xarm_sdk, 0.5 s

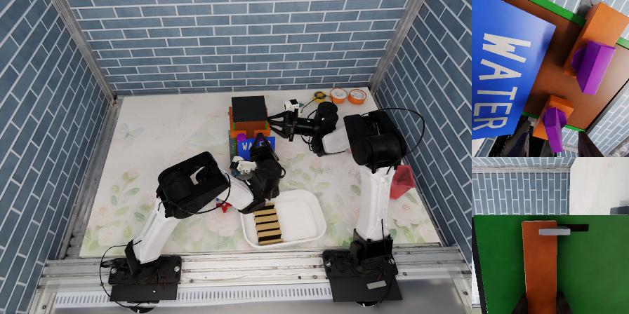R 437 -82 147, 22 98 0, 0 0 -100, 23. L 358 -53 148, 100 1 0, 0 39 92, 46. Camera -179 35 836, 57 0 -82, -3 -100 -2
right.set_servo_cartesian([437.3, -81.6, 146.5, -90.0, 0.1, -12.6])
right.set_gripper_position(211)
left.set_servo_cartesian([357.9, -52.8, 148.2, 90.1, 23.0, 90.5])
left.set_gripper_position(418)

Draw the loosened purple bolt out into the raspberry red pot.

right.set_servo_cartesian([437.3, -81.6, 146.5, -90.1, 0.2, -12.6])
right.set_gripper_position(0)
left.set_servo_cartesian([359.9, -47.4, 146.2, 90.1, -35.4, 92.0])
left.set_gripper_position(420)
